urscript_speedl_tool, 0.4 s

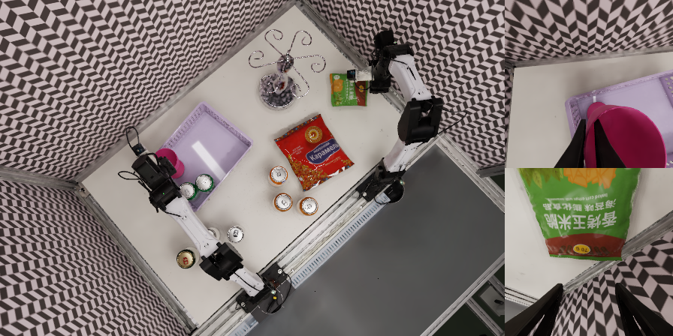R 459 1305 506, 9 100 2, 1 -2 100, 70. L -327 1217 183, -35 81 48, 81 0 59, 11. Camera 1382, 0 99 14, 100 0 0

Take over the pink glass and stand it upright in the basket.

speedl(in_tool([-0.004, 0.003, 0.012, -0.02, -0.01, -0.02]), a=5) # right
rq_move(57) # right
speedl(in_tool([0.001, 0.000, 0.001, 0.00, 0.00, 0.00]), a=5) # left
rq_move(238) # left
